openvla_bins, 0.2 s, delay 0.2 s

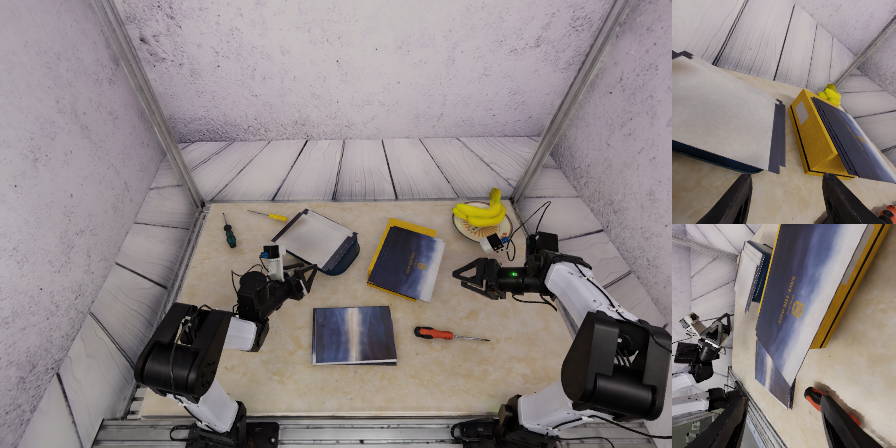R 315 137 832, -78 10 62, 59 47 66, 55. L -79 117 895, 62 -48 62, 70 -2 -71, 49. Camera 880, -2 -66 -75

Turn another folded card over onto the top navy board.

132 123 132 118 127 142 165 110 123 132 85 152 82 147
